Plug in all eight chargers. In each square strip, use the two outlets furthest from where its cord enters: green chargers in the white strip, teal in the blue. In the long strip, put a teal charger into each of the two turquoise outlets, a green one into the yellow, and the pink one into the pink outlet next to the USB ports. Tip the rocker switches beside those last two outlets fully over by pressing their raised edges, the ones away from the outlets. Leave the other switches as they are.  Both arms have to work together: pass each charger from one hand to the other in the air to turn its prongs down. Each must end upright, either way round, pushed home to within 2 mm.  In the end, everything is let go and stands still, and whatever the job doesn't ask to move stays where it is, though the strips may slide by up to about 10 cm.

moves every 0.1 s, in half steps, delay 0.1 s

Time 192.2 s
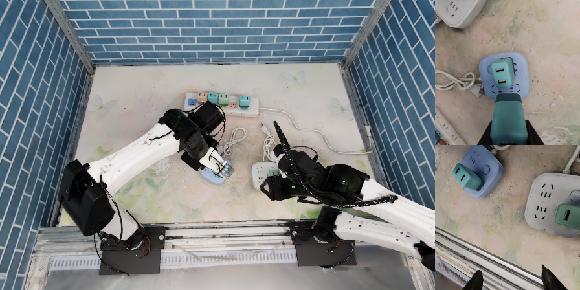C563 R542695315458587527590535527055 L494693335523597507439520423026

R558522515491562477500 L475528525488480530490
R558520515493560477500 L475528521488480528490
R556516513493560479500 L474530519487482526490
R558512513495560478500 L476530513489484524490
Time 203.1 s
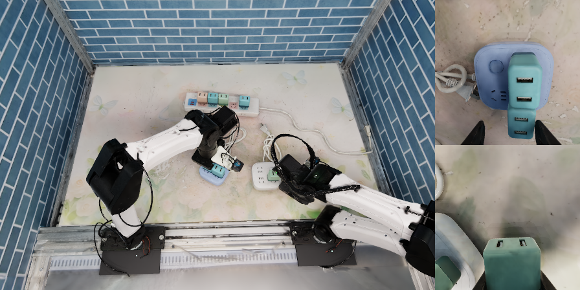C563 R566720322502595531583516446041 L496706343509599510451513414047

R526456517529486506490 L497412492506490481500
R536466528531476494490 L516434496490480483500
R541474533534468483490 L532442500477470481500
R535482536535462475490 L545452504467464480500
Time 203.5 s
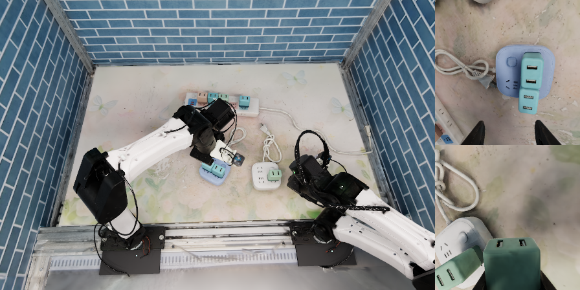C563 R569711325492588547583532454041 L499695343518597514456521413047

R527484539537458473490 L546470500459460483500
R512478545541454474490 L546478494454460484500
R503470550543454476490 L545472490452458484500
R489468552546454478490 L547466492453458482500
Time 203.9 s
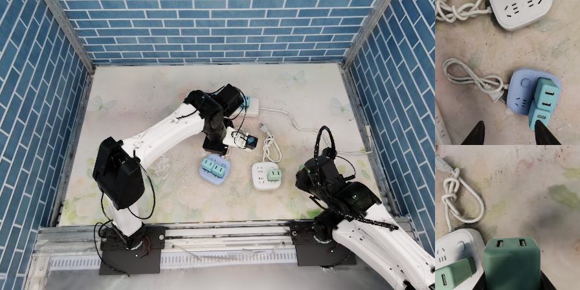C563 R574708329493581559592528473041 L509692347526597503473510404047

R479464553546454480490 L547464492453458482500
R465462553546452482490 L545464492451458482500
R455458554548452484490 L547464492449458482500
R445454556549454486490 L548464494450458484500
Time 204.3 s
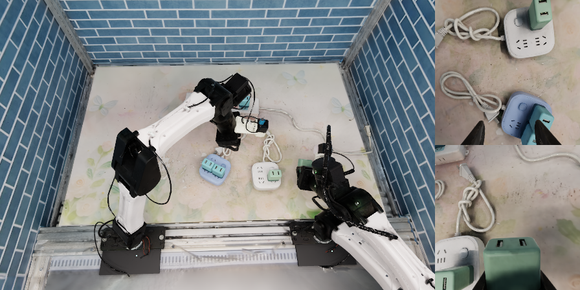C563 R574706334489571570598519497041 L518690350535593491491494401047

R439450554551454487490 L547464492450458484500
R428446554553456489490 L549462492450458484500
R420444553553456489490 L548462494449458482500
R420446551551460489490 L546462496452460484500
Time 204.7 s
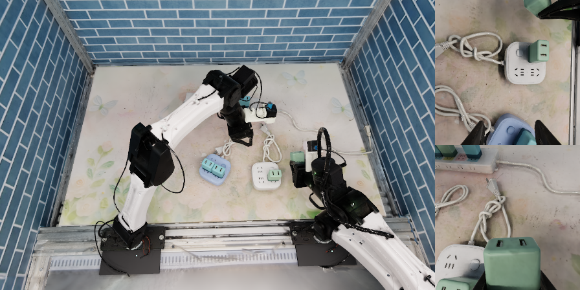C563 R567703339479560578598508520041 L528688352545587481509475404047

R430446548547468492490 L540464495456464486500
R439446542544474496490 L531464494460470487500
R456448532537482503490 L517470490471478492500
R461452527533486506490 L515470494475482493500
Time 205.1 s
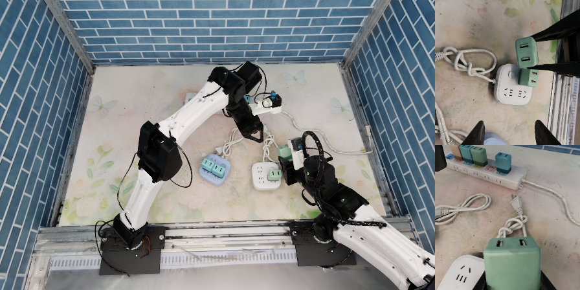C563 R559700344470551581593496537041 L535686353554580475522458412047

R463458523529488506490 L514470496479484493500
R460466519525488505490 L516472498481484492500
R464468517523490505490 L512476496481486492500
R470468516523492505490 L512474498483488492500
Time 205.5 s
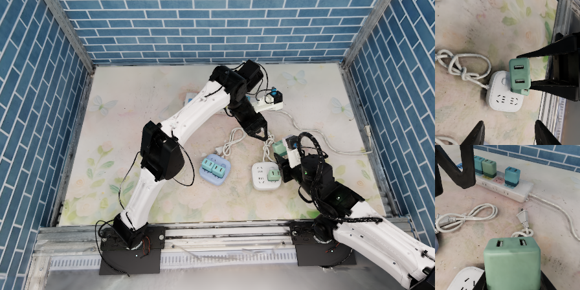C563 R554698346466546582590492542041 L538684354558577473527450418047

R472466516521492507490 L514476498485488492500
R472468514521492507490 L516476498485490492500
R473470512519494508490 L514474496487490494500
R477472509517494508490 L509478495489494495500
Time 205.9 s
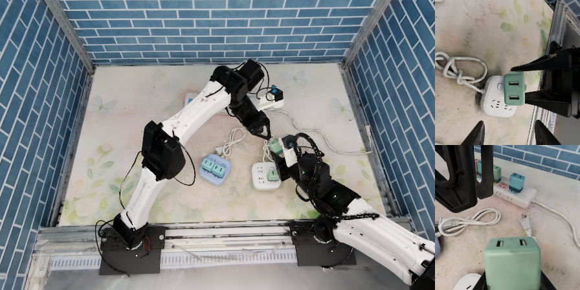C563 R552697347464543583589489544041 L540684354561574471530445422047

R485474508515496508490 L505478493493496495500
R489476508513498508490 L503478494495498495500
R489476508513498510490 L501478492496498497500
R489476508513498510490 L499480492
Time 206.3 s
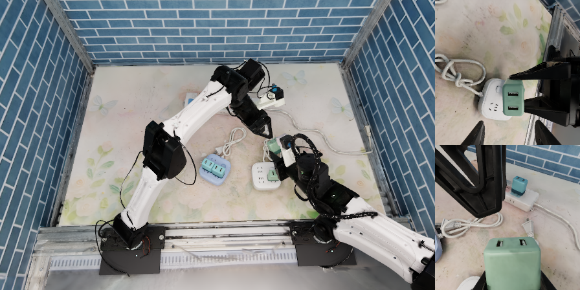C563 R551696348463542583588488545041 L541684355562573471531444424047

R491478505511498509490 L499480490
R491480505509498507490 L499480492
R492482503507498505490 L499484492
R496488503504500503490 L497488494
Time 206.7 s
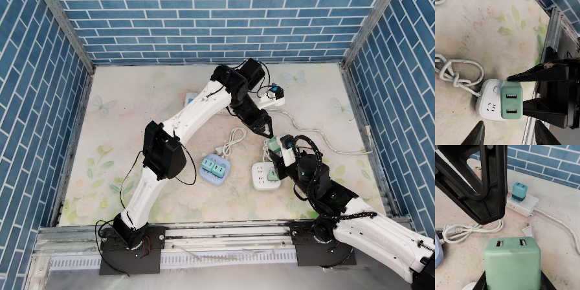C563 R550694348462538584588488545041 L541682354563572471531442425047

R498496500 L497494496
L498496498
L498496498
hold
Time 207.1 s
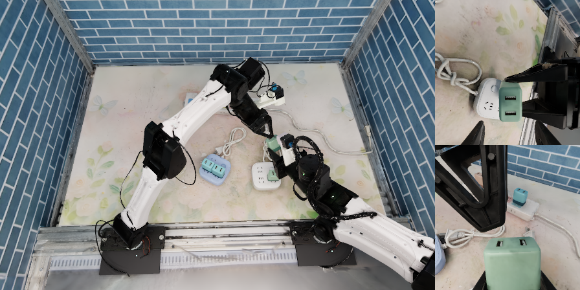C563 R549693349461535585588488546041 L541681354563572470531441425047

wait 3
L511510494
L519520491
L517518494504500499500
L523512491506500497500
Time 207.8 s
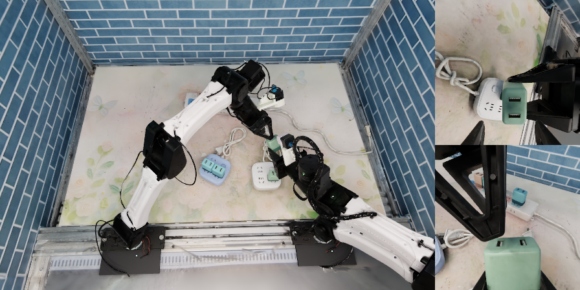C563 R549693349461535585588488545041 L542684353562572469532440426047

L524504495507500495500
L520502497507498495500
L518498500510498497500
L516496500508498497500
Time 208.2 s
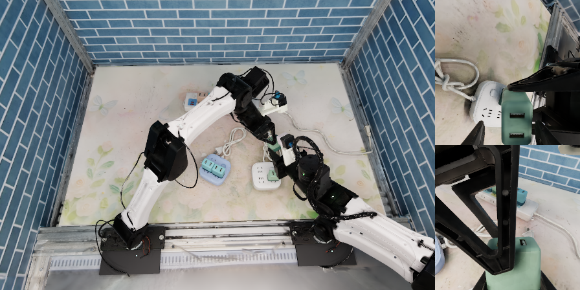C563 R549693349461535585588488545041 L545688351562572468532440427047

L516494500510498497500
L514498500508498497500
L510500501508498499500
L508498501508498499500
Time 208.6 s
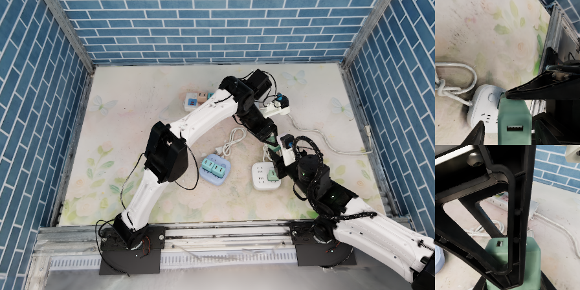C563 R549693349461536585588488545041 L547690350563571468531440426047

L506494503508498499500
L503494504508498499500
L503490504508498499500
L501490504508498501500
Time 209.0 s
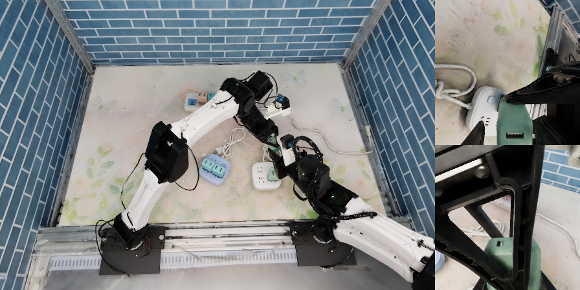C563 R549693349461536585588488545041 L548690350563571468531440427047

L501490504508498501500
L501488504508498501500
L500488502508500499500
L500490502
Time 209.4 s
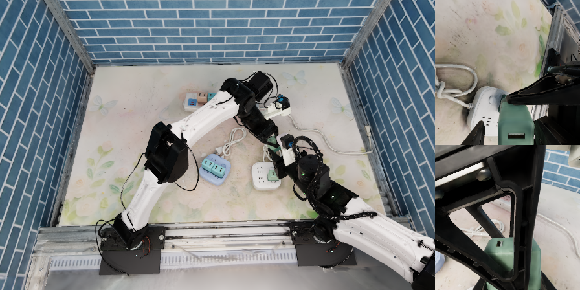C563 R549693349461536585588488545040 L548690350563572470532441426047

L500494502
hold
L500508500
L500508500
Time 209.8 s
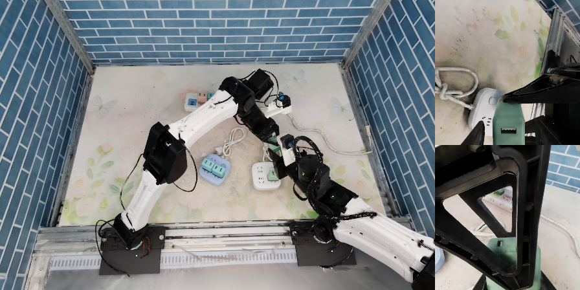C563 R549693349461536585588488545040 L548688351564572472531443424047

L500508500
L500508500
L500508500
L500506500
L500506500
L500506500
L502508498
L503510496
L503510496
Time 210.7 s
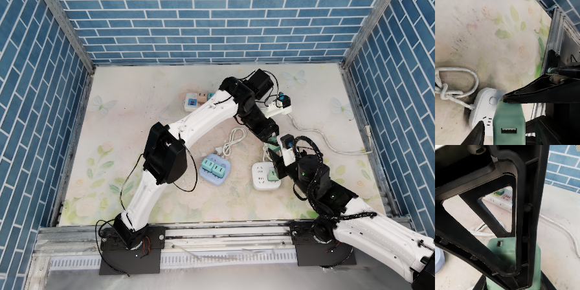C563 R549693349461536585588488545040 L548688351564572472531443424047

L504506497
hold
hold
hold
L502500502498498498460
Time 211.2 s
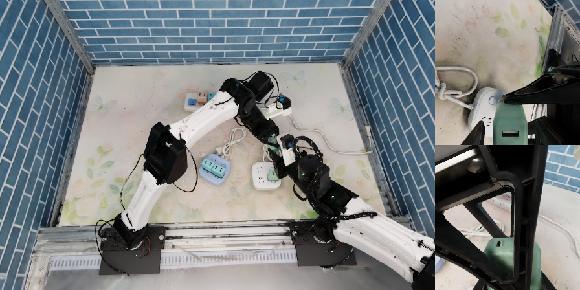C563 R549693349461536585588488545040 L548689350563572471531443424047

L502500500498498498460
L500500500498498498473
L500500500498498500476
R500496502 L500498500500498500476
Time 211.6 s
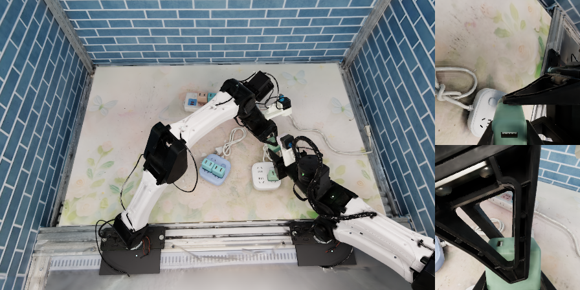C563 R550694348461536585588488545040 L548690350564571471530442424026

R498494502 L500496500500498500476
R498494502502500502521 L500496502
R498494502502500502521 L498496502
R498494502502500502519 L498496502
R500496502
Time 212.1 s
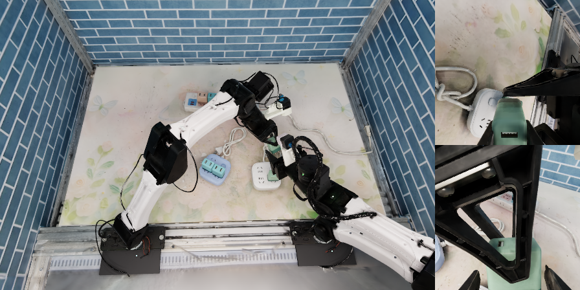C563 R549694348461536585588488545060 L548690350564571471532442425026

L498496500
L498494498
R508492483 L493488505
R514486468 L487482512
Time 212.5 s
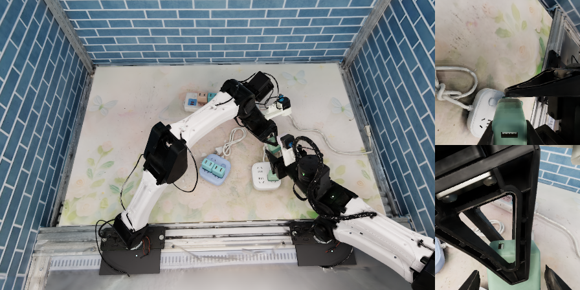C563 R549693349461536585588488545060 L548690350564572471532442425026

R525488456496500497500 L473482508506504501490
R532490453491502495500 L460482501510506503490
R542498468480506488500 L434496490517510508490
R546502478472508486500 L416502477524514511490
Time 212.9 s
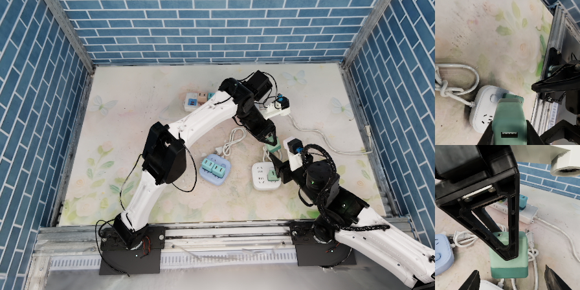C563 R551688343459531585588490546060 L545690350562573471532443424026

R537510487474508485500 L435500482521514507490
R537510491470506486500 L443502479529520506490
R535512493464502485500 L444514475536524509490
R530510496468502488500 L451520478528520511490
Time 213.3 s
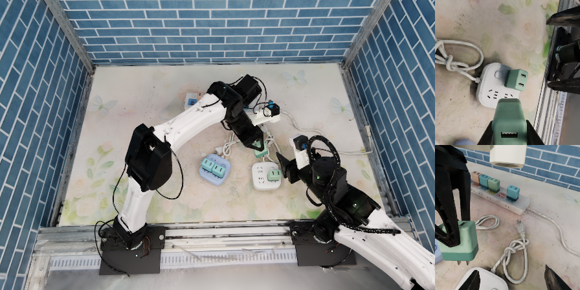C563 R557686342465542584590490543060 L534690345556579475529452417026

R528504494466498488500 L463516477534522512490
R527506490462494487500 L477516475540526513490
R538498495456498486500 L491526459543530519490
R539494493454498484500 L507526459545530520490
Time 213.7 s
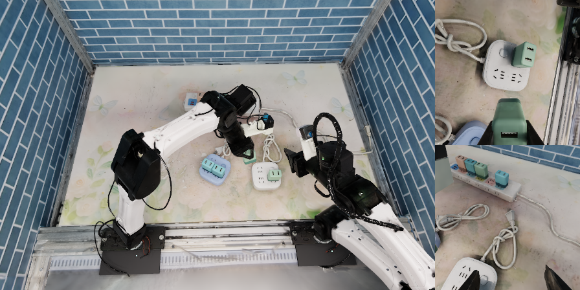C563 R564684345472555578592492539060 L527694340548586481523467408026

R537498487452494486500 L530526470545528518490
R534502483454494486500 L540526479543524517490
R527506478458492489500 L537522489536518513490
R521506475462492491500 L533528502526510511490
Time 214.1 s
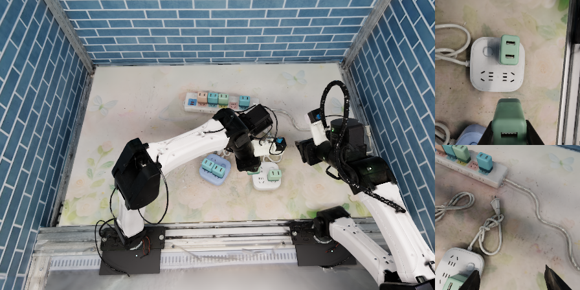C563 R571680348479571568593493536060 L532697331538592492510488401026

R519504475465494493500 L528532511517506510490
R519502477469496492500 L526538513513504508490
R517500478471496494500 L524536513511504507490
R513502476477496497500 L521526509509504505490
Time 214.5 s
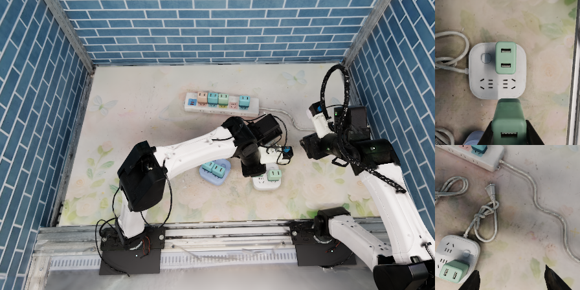C563 R575680348483581556593494537060 L535700330535594499506496400026

R513502478477496497500 L519524508506504503490
R511502478477496497500 L517526508
R512498482477498497500 L515530508
R512496482477498497500 L513534506
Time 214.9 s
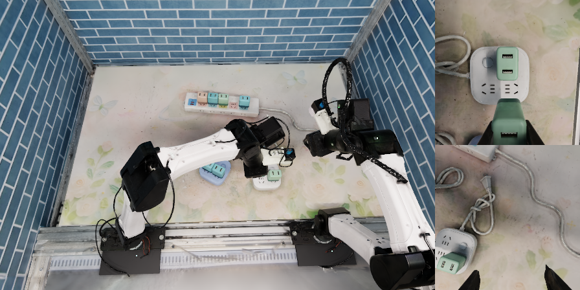C563 R577679349485585550593494537060 L537701330535594501506499400026

R510500481482498498500 L511532505
R505502479486498500500 L508530503
R501506476488496500500 L504530501499502506490
R499504478490496501500 L502530500499502506490
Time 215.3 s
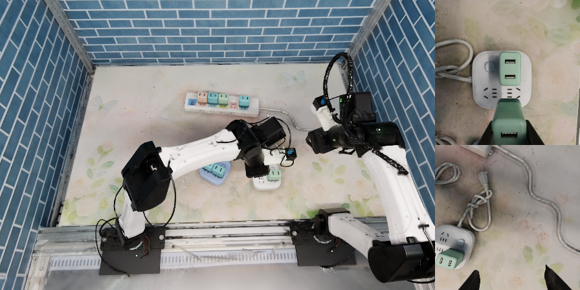C563 R579679349487588546593495537060 L538701331536593502506500400026

R499502480490496501500 L502530500499502506490
R500502482490498501500 L502530500499502506490
R498502484492498501500 L500526500499502506490
R499502490 L498518500
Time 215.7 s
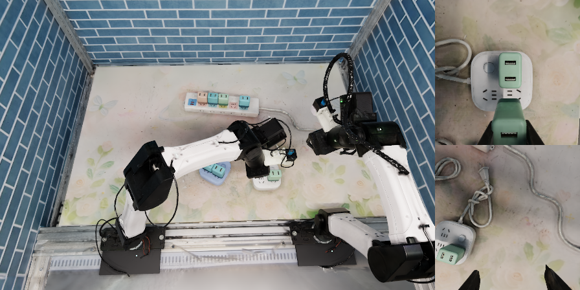C563 R579679347487589544593495538060 L538704331535594502505500400026

R499502494 L498506500
hold
hold
hold
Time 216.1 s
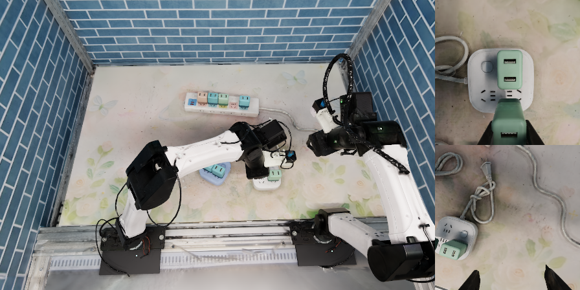C563 R579679346486590542592497538060 L538705331533594501505500400026

hold
L504502499
L510508499
L512512500
L512512500
L512512502
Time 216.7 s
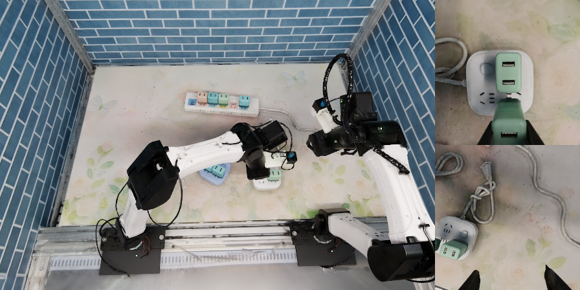C563 R579679346486590542592497538060 L539707331533594501504500400026

L514510502502498498490
L514506502
L512502502
L506502501
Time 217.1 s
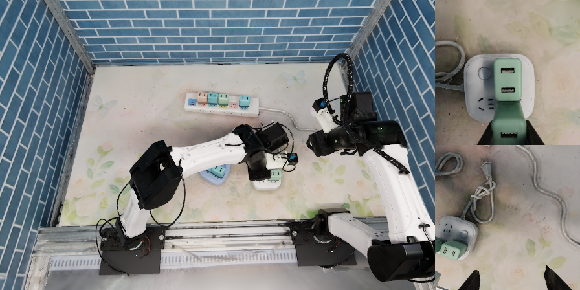C563 R579679346486590542592497538060 L541708331534594502503501400026

L502502502
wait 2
L502508500
L500514500498498502490
L500520500497498504490
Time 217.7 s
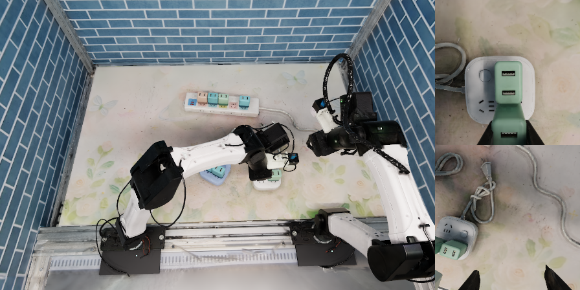C563 R579679346486590542592497538060 L541708331534594502504501400026

L498526498497498504490
L498526498497498506490
L496522499497498504490
L496522499497500506490
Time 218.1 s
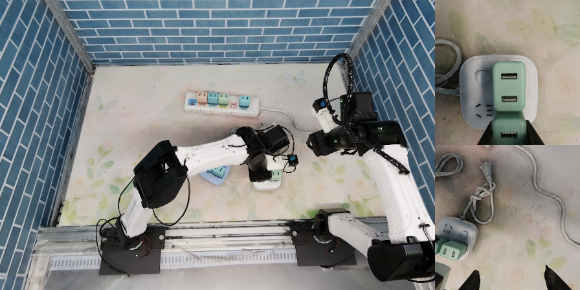C563 R579679346486590542592497538060 L541712331532595501504500400026

L494526497495500507490
L474546489492500515490
L455566482489500524490
L438588474486498534490
L423608468481498543490
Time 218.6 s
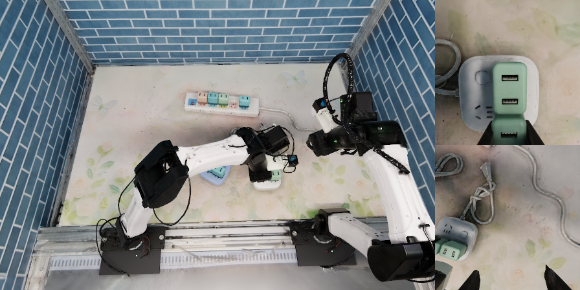C563 R579679346486590542592497538060 L541713331532595501505500400026

L425598467483498541490
L429592469483500539490
L429592469483500539490
L429592469483500539490
L449566476488500528490
L470540486492500517490
L489520493497500506490
L504502499499500496490
L504502499
L502504500
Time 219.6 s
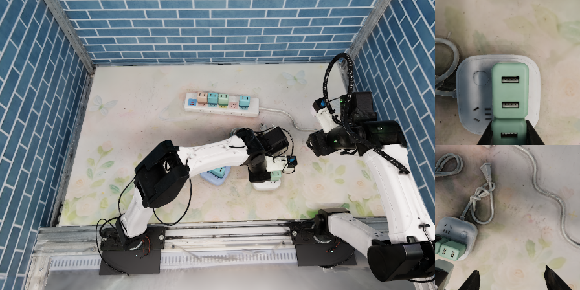C563 R579679346486590542592497538060 L541714331532595501505500400026

L500504500
L500504500
L500504500
L500504498
L500504498
L500504498
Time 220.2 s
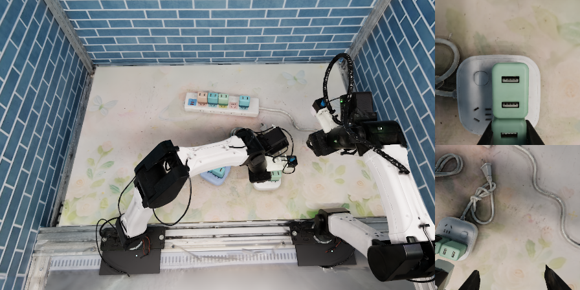C563 R579679346486590542592497538060 L541714331532595502505500400026

L500504498
L500504498
L500504498
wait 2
L500488500501500496522
L500474500503500494522
L502446500506500487520
L504412501508500483500
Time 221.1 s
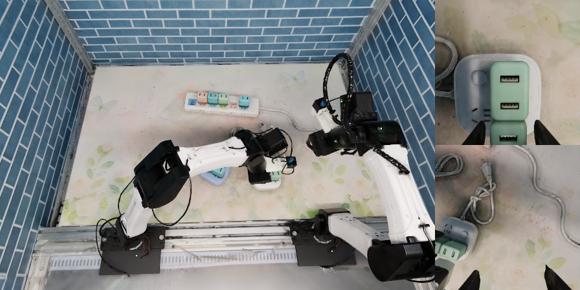C563 R579679346486590542592497538060 L541715331533595502505500400046

L504384501511500476500
L502372502513500474500
L494364501513500476500
L486364500511498478500
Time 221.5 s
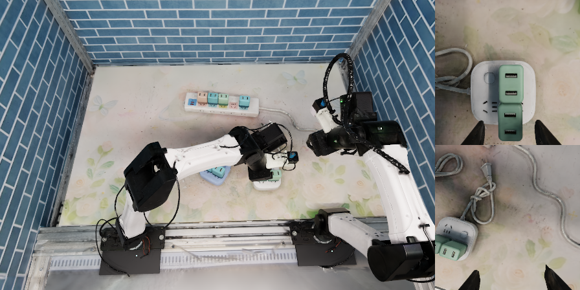C563 R579679346486590542592497538060 L542704331541591506505504400047

L478370499506498485513
L473370497505500489513
L479396497503500494507
L479430497
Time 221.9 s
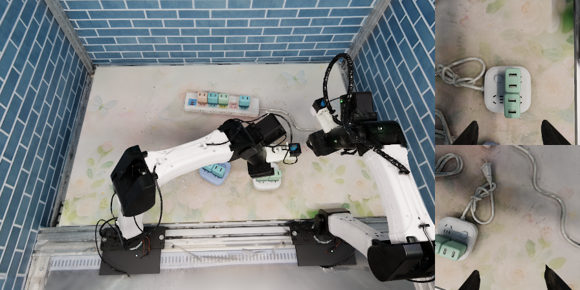C563 R579679346486590542592497538060 L541689331547588509505508400059

L481456496
L483466496
L488464500
L490462501
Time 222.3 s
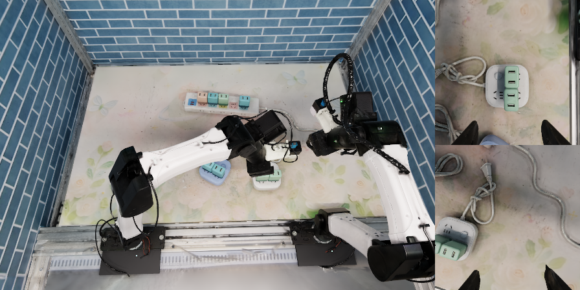C563 R579679346486590542592497538060 L540687330546589509505507400059

L492462503503500494500
L496466503503500494500
L498478500
L502494498
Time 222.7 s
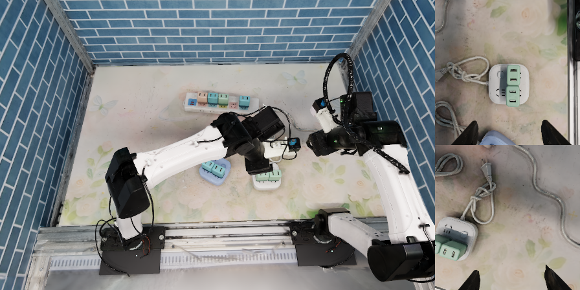C563 R579679346486590542592497538060 L538682331548587510506508401059

L502506498
L502508498
L502508498
L502508500
L502508500
L502508500
L502508500
L502508500
L500508500
L500506500
L500506500
L500506500
L500506500
L500506500
L500506500
L500506500
L500506500
L500506500
L502504500
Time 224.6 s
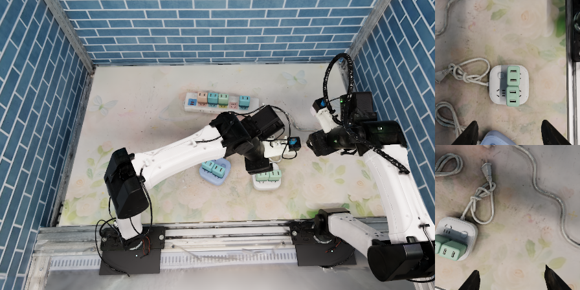C563 R579679346486590542592497538060 L538681331548587510506508401059

done
